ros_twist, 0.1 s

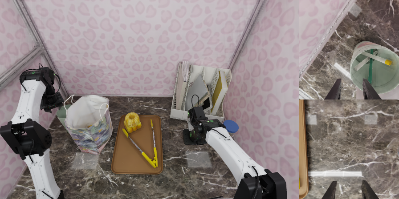R 300 -264 130, 33 0 -94, 0 -100 0, 39. L 428 442 205, 13 22 -97, 63 -77 -9, 35. Camera -91 -45 810, 71 -1 -71, 0 -100 2

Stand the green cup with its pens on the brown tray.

right_twist: {linear: {x: -0.004, y: -0.001, z: -0.001}, angular: {x: 0.00, y: 0.00, z: 0.00}}
right_gripper: {position: 0.040}
left_twist: {linear: {x: -0.014, y: -0.001, z: -0.133}, angular: {x: -0.02, y: 0.06, z: 0.01}}
left_gripper: {position: 0.034}
